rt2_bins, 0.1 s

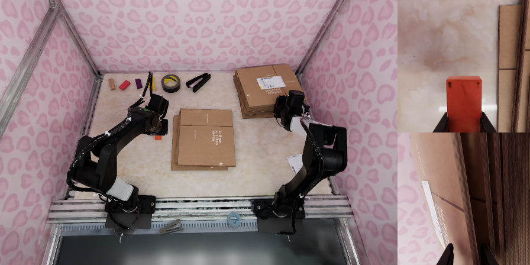R 481 -344 101, 83 -3 -56, -56 5 -83, 28. L 310 216 85, 32 1 -95, 2 -100 -1, 29. Camera -158 34 941, 48 0 -88, 3 -100 1

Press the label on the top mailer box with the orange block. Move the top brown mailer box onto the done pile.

0 116 127 128 120 137 136 179 128 128 128 128 128 128 222
